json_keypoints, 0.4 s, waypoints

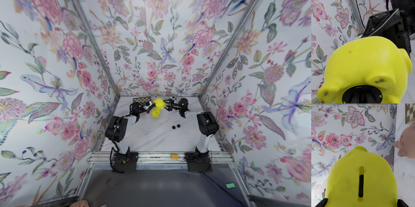R 419 -29 232, 28 96 -1, -2 -1 -100, 75. L 397 70 236, 43 -90 0, -85 -41 -34, 9. Camera -133 55 885, 65 0 -76, 0 -100 0
{"right": {"points": [385.4, -144.1, 233.7, 419.5, -28.5, 279.9, 417.6, -29.2, 184.5]}, "left": {"points": [345.0, 178.4, 236.6, 384.6, 64.3, 231.5, 409.6, 76.3, 241.4]}}

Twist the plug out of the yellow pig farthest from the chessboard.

{"right": {"points": [384.1, -139.9, 232.0, 415.2, -23.9, 260.5, 414.0, -23.9, 202.7]}, "left": {"points": [343.8, 178.8, 234.3, 384.1, 65.0, 228.9, 408.4, 76.7, 238.4]}}
